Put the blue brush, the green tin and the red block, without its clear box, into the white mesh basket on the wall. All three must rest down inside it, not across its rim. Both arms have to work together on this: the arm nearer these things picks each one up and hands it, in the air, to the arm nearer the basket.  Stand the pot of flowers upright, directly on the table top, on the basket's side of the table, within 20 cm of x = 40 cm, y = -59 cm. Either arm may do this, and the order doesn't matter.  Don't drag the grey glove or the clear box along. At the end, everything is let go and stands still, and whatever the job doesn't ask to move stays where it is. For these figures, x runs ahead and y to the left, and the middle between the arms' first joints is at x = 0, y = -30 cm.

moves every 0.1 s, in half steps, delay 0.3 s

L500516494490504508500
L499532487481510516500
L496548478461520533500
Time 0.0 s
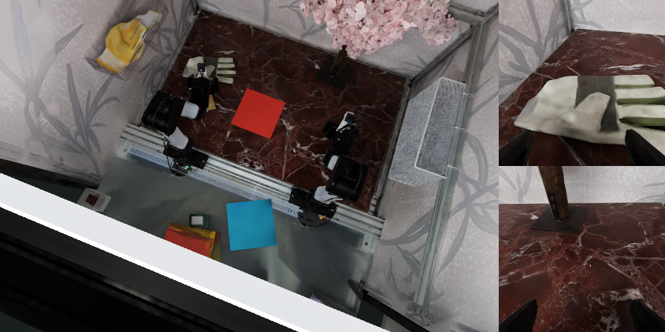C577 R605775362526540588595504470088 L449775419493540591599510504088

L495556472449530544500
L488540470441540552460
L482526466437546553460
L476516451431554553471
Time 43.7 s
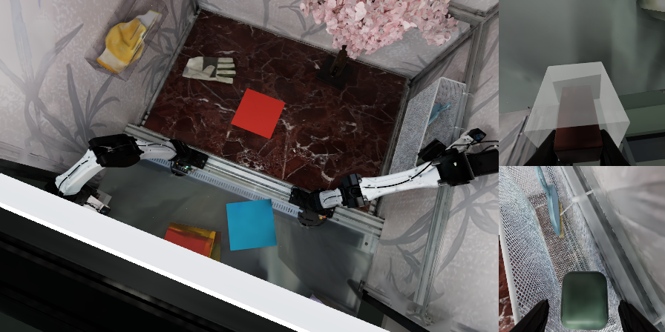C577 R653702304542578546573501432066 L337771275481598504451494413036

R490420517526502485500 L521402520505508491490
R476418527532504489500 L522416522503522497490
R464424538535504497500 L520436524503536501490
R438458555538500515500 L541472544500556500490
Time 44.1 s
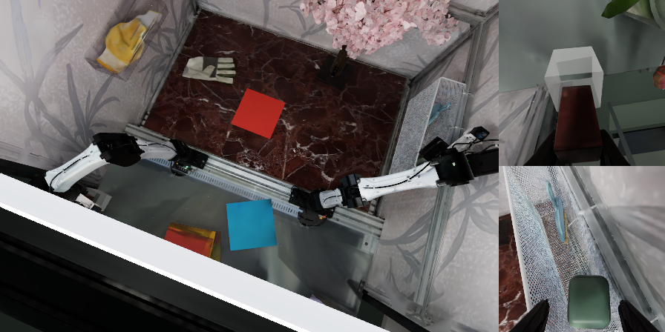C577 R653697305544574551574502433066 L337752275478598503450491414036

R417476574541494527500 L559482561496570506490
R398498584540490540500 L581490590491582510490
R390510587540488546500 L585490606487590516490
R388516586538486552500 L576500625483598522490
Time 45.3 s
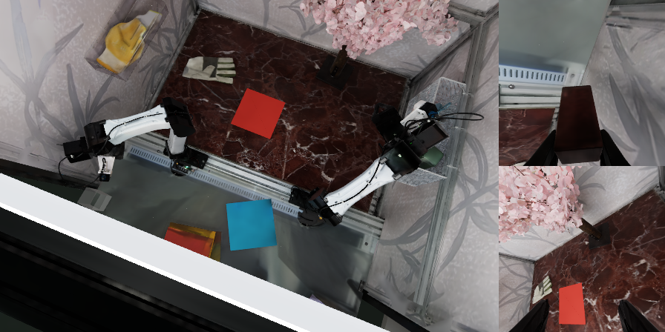C577 R604692337499550586566565463066 L372741321465592519408462510036

R370500552516462562500 L534514622504596559490
R369500544512458562500 L530500619512594562490
R370500535508456559500 L532492619516592562490
R372498525505454556500 L544476620527590558490
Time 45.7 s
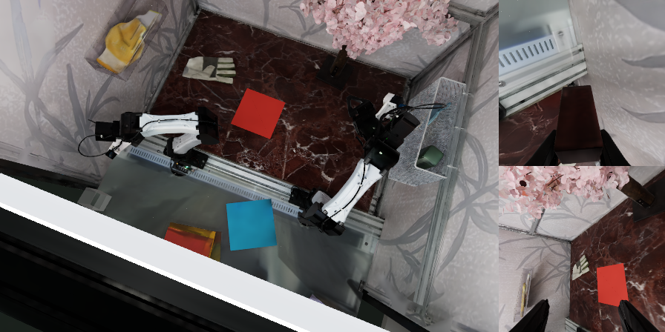C577 R582696345467538586547586480066 L383747342457583537436444553036

R372498519504454552500 L555466622536588552490
R378498508500454548500 L582452618547586537490
R384498501498456544500 L604442614554586522490
R393496495497458540500 L632434598555586497490
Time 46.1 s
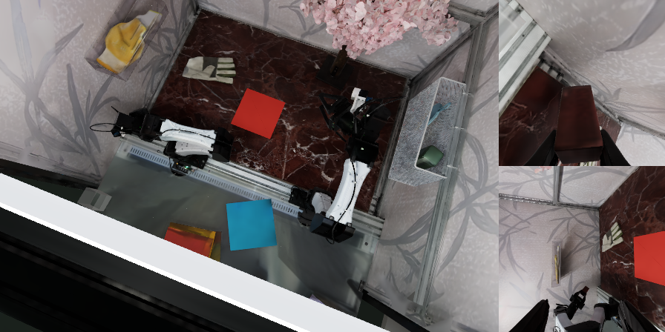C577 R561700349440525576526596489066 L392748357458569559479429567036

R398500491495460536500 L651430582552586479490
R405506488492462533500 L666428554543586461490
R409512487490464530500 L673428534532586451490
R423518485488470524500 L673424506518586448490
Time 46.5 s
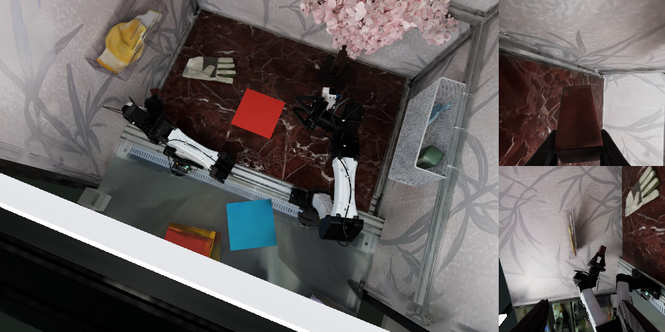C577 R541703348418511556505599488066 L408743373484549586516415551036

R436520485488476518500 L672422488510586451490
R460516492492486512500 L663416465504584455490
R476512499495492509500 L657406450502584461490
R490508506 L645396436501582465490
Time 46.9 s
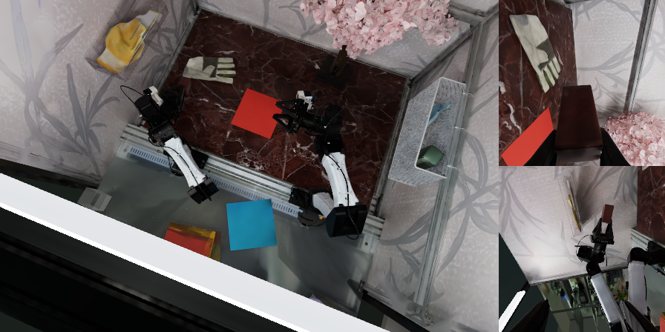C577 R523708344406501534493598479066 L440733378541531585516405527036

R497508508 L638394430501580470490
R499508509 L628398421499580470490
R499510509 L624400416498578473490
R499512509 L605414424497566477490
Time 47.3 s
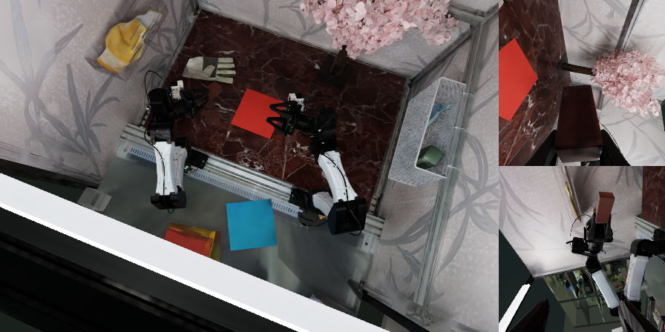C577 R519709342404497528490597476066 L466723367582522553511403524036

R499512509 L590426428497556482490
R499512509 L559442455500536485490
R500506506 L538454476504520488490
R500502504 L520462496504508490490
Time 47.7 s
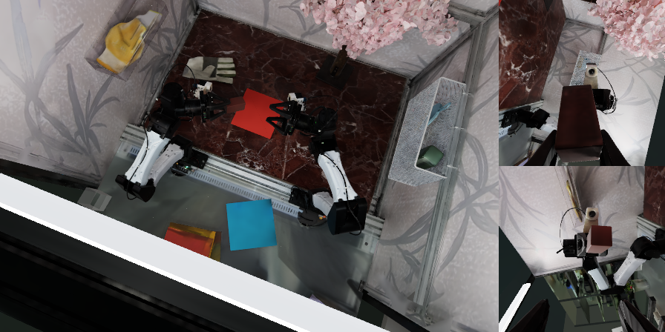C577 R519709342404497528490597476066 L486714351598515509513404525036

L514466503507502491490
L510468504507502491490
L510470504507502491490
L511472506507502491490
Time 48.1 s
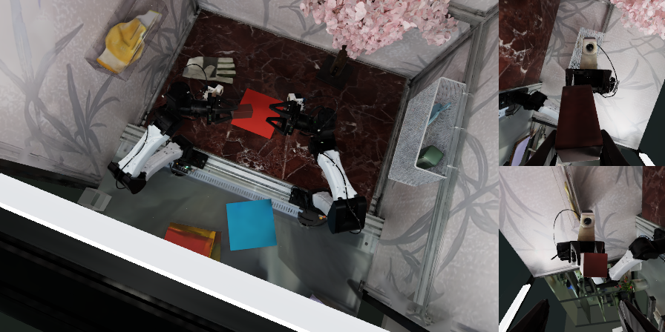C577 R519710343404497528490596475066 L491711345599513497514404526036

L509472507507502491490
L509476505506502493490
L504480500504502494490
L502486499
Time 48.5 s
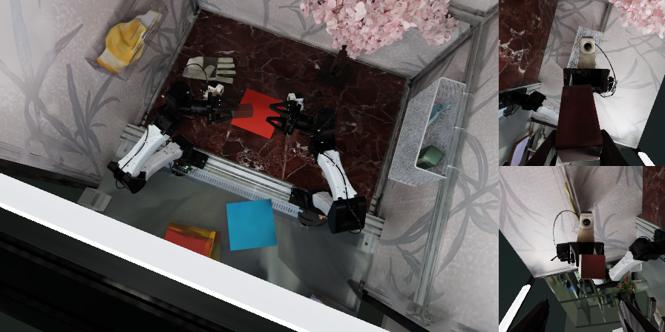C577 R519710343404497528490596475066 L491711346599512497513404526036

L501494497
hold
hold
hold
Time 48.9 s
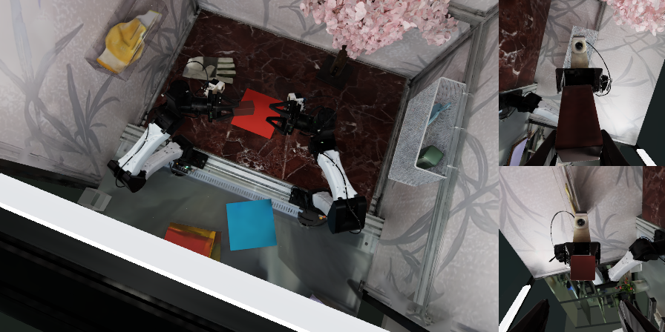C577 R519710343404497529490596475066 L492707346600509497510403524036

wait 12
R495500509499506498500
R491500516499510498500
R470496521501510497500
R457492522502508499500
R458486519504506499500
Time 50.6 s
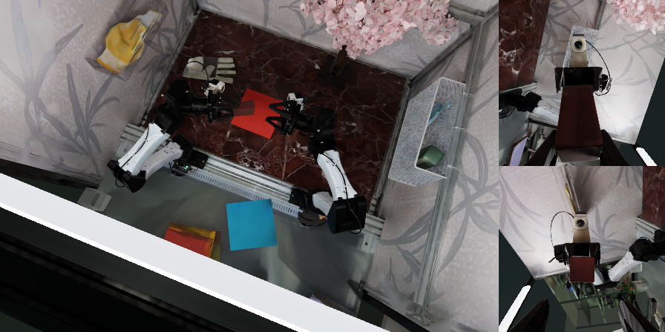C577 R518710343404497529490596475066 L492707346600509496510403524036

R466484518504506500500
R474484517504506500500
R475486514504504500500
R478484511504502500500
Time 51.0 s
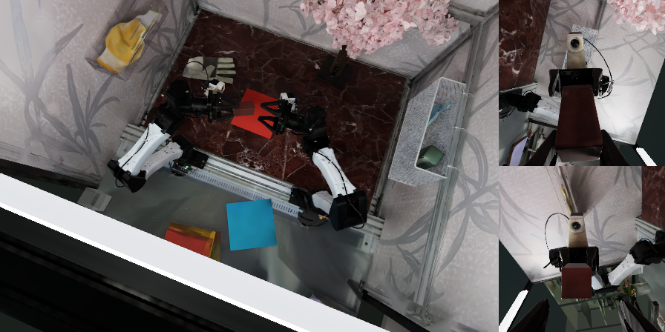C577 R511711345405499530490596474066 L492707346600509496510403524036

R482482509507502501500
R486480508507502501500
R487482505507500501500
R485480506507500501500
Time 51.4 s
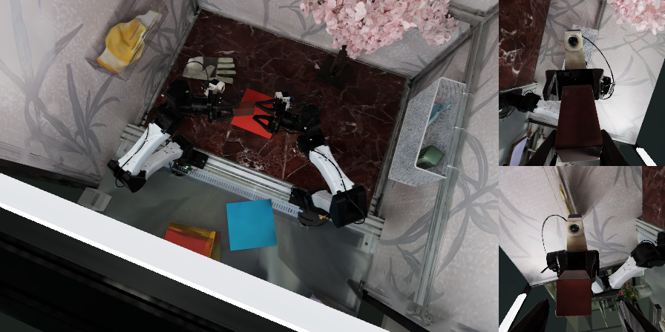C577 R507712346405499530491596473066 L492707346600509496510403524036

R486480503507498501500
R493480503507500501500
R497480503507500501500
R500480504509502501500
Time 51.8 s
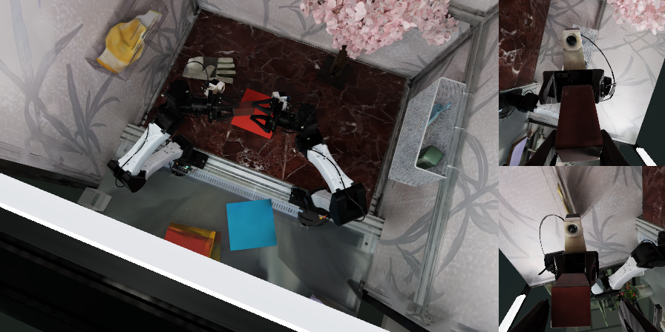C577 R504712346404500529491596472066 L492707346600509496510403524036

R500480504509502501500
R501480502507500501460
R501480502507500501460
R500488500504500500460
